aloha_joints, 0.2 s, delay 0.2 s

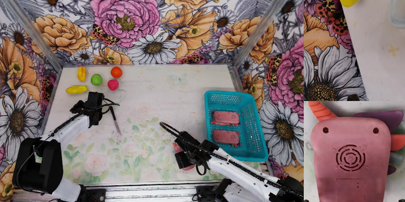R joints 42 75 38 -48 2 25, 156 -173 35, 10 3 -99, 29 -96 0, 85. L joints -10 100 58 -20 -55 35, 390 371 110, 42 76 -50, -27 -42 -86, 0. Camera 31 6 843, 48 -2 -88, -3 -100 1
[-0.175, 1.748, 1.019, -0.344, -0.962, 0.614, 0.00, 0.737, 1.302, 0.658, -0.837, 0.039, 0.429, 0.92]

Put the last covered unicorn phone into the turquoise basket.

[-0.175, 1.748, 1.019, -0.344, -0.962, 0.614, 0.00, 0.741, 1.326, 0.621, -0.752, 0.045, 0.442, 0.92]
